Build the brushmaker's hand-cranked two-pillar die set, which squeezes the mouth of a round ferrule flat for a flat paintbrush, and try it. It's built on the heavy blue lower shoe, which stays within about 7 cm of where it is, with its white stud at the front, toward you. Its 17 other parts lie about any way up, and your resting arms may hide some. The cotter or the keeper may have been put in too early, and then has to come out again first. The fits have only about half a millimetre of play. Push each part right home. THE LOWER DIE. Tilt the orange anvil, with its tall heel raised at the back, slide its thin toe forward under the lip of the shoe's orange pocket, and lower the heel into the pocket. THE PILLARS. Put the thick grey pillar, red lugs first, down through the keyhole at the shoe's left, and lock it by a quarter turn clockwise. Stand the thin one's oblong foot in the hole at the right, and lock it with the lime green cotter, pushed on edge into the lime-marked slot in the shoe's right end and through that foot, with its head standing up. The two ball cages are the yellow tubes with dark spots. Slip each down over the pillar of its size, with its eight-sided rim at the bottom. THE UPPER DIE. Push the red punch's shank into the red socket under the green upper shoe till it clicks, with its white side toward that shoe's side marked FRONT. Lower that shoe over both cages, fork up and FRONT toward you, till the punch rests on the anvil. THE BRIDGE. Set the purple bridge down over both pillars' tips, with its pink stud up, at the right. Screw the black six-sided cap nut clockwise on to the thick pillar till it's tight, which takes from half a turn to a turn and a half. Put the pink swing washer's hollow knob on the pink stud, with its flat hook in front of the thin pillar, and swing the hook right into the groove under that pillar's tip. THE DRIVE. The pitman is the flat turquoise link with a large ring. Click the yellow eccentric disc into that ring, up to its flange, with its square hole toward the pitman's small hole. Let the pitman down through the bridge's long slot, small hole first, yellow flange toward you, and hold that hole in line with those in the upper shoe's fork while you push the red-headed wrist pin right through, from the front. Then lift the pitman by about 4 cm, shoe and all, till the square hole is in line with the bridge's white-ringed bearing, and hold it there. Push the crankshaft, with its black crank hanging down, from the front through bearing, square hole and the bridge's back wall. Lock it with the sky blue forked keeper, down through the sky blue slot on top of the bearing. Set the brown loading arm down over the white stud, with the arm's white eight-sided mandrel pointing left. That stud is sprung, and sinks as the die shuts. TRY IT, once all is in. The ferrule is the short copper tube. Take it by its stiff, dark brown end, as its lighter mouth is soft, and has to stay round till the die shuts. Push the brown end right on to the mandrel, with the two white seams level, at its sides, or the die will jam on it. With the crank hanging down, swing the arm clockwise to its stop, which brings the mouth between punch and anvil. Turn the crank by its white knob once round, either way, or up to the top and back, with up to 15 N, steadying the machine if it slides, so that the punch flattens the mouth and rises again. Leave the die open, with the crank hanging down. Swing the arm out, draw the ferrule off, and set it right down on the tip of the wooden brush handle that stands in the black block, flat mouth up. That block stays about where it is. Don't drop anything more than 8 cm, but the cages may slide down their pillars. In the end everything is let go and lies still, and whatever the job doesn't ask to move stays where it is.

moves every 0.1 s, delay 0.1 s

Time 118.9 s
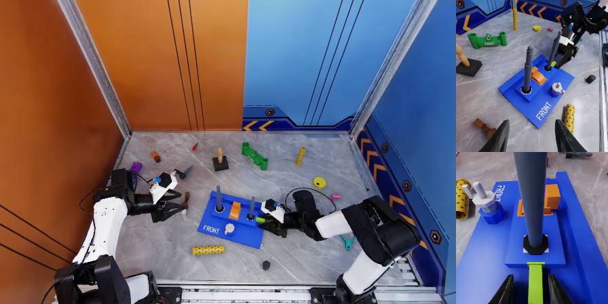C549 R529715346416551520526505596034 L464673344581550531540490409050

R528486486 L520529493476497541500
R529480487499499502500 L515534487480497544500
R529477487498500503500 L512535483484498547500
R529463493498503507500 L506535478489501549500
R529451498499506510500 L502535475493505549500
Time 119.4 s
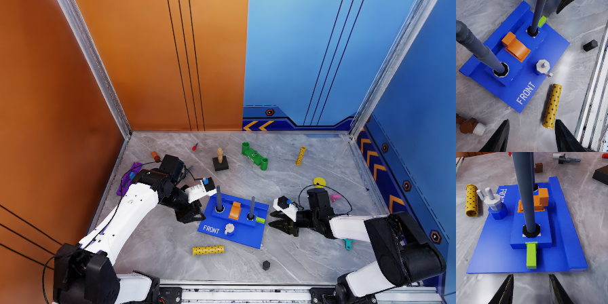C549 R538708345416549522528506596034 L478681339553584507536485408050

R528439501502508512500 L494533474497508546500
R526434502505509513500 L490530475500510543500
R523440497504508512500 L486523479502511538500
R520446494503508511500 L486518483503512533500
R516456493502506509500 L486512488504510527500
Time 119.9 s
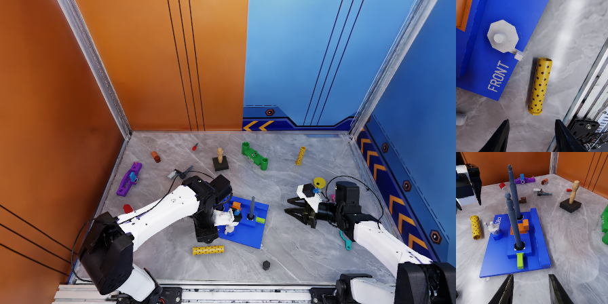C549 R550684347414534537540502592034 L483696325499600493522494403050

R514461492503505508500 L487509491503510523500
R511470494503504506500 L489506494503508518500
R510476495503504504500 L491504495502506514500
R506484497502502502500 L492501499502503510500
R505489499 L493499501502501507500
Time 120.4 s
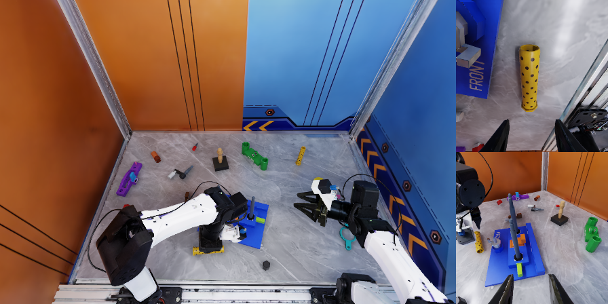C549 R555672345414526544546501589034 L482701319477597495510497401050

R503493500 L493498502502501505500
R503495500 L494498502502501505500
R503496500 L494498502502501504500
R503495500 L494498502502501504500
R503495500 L495498501502500504500
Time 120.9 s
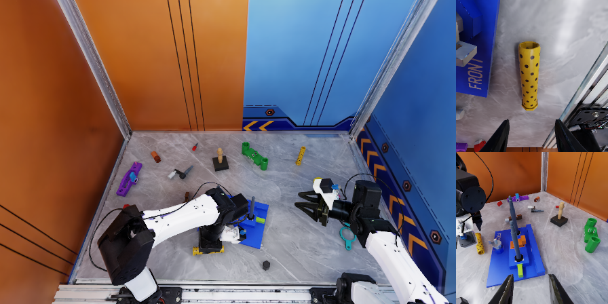C549 R555671345414525544546502589034 L481701319475597496509498400050

R501496500 L497498500
R501497500
hold
hold
hold
